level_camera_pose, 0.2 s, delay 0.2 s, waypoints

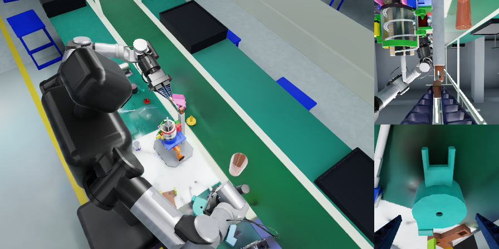R 81 1166 281, -24 97 11, -42 0 -91, 103. L -80 907 721, 53 36 -77, 82 0 57, 12. Camera 1228, 0 84 53, 100 0 0
R520791320476597511458500409103 L480727430553536423582500557012

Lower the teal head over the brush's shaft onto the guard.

R518797321477597512458501409103 L480727430553536423582499557000
